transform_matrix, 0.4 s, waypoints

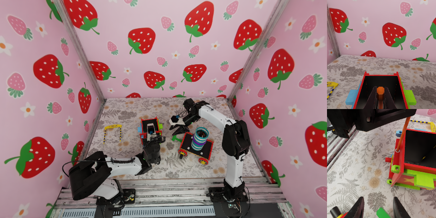R 308 -10 166, -28 76 -58, 94 35 1, 41. L 298 123 214, 99 16 -1, 16 -99 1, 10. Camera -132 66 863, 67 -2 -74, -2 -100 1
right matrix: -0.207 0.937 -0.280 0.308 0.544 0.349 0.763 -0.010 0.813 0.006 -0.582 0.166; gripper: 0.041
left matrix: 0.013 0.163 0.987 0.298 0.008 -0.987 0.163 0.123 1.000 0.005 -0.014 0.214; gripper: 0.010

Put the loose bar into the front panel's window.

right matrix: -0.207 0.937 -0.281 0.308 0.543 0.349 0.764 -0.010 0.813 0.006 -0.582 0.166
left matrix: 0.016 0.161 0.987 0.299 0.004 -0.987 0.161 0.123 1.000 0.002 -0.017 0.199; gripper: 0.000
